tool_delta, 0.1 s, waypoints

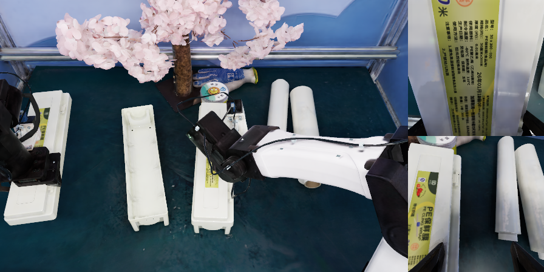R 87 626 462, 20 69 69, 98 -20 -8, 74. L -349 600 357, -2 99 11, 99 1 13, 86. Camera 739, 0 78 63, 100 0 0

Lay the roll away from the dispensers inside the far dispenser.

R524535531497494500501 L501500501500500499458
